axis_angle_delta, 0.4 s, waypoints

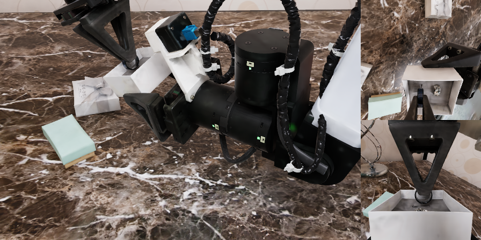R 269 51 111, 62 78 -11, 78 -59 20, 70. L 290 83 149, -14 -47 -87, -63 -64 44, 7. Camera -146 9 397, 76 0 -65, 0 -100 -1

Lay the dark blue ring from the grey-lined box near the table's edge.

right position: 0.0 0.0 0.0; rotation: 0.13 -0.74 0.66 0.5; gripper: 6.6
left position: -4.8 3.1 1.2; rotation: -0.37 0.17 0.92 4.5; gripper: 0.0
